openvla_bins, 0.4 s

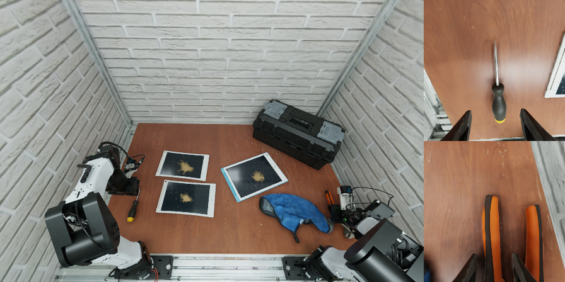R 540 292 773, 14 0 99, 99 1 -14, 39. L -345 218 739, 0 64 77, 100 6 -5, 56. Camera 800, 1 -64 -77

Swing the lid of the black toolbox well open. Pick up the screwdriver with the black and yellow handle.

118 118 108 118 117 132 110 128 128 128 128 128 128 149
